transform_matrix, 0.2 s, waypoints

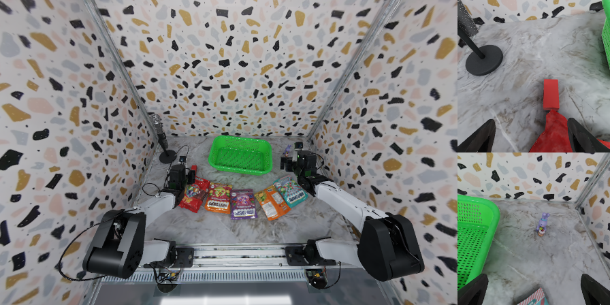R 407 -291 183, 86 -16 -48, -11 -98 14, 94. L 378 287 108, 83 11 -54, 5 -99 -13, 75. Camera -57 64 791, 64 -2 -77, -1 -100 2
right matrix: 0.500 -0.107 0.859 0.407 0.073 -0.984 -0.164 -0.291 0.863 0.145 -0.484 0.183; gripper: 0.094
left matrix: 0.550 0.048 0.834 0.378 -0.084 -0.990 0.112 0.287 0.831 -0.132 -0.540 0.108; gripper: 0.075

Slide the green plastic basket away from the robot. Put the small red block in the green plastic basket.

right matrix: 0.734 -0.132 0.666 0.432 -0.039 -0.987 -0.153 -0.251 0.678 0.086 -0.730 0.182
left matrix: 0.723 -0.002 0.690 0.392 -0.049 -0.998 0.048 0.279 0.689 -0.068 -0.722 0.092; gripper: 0.066
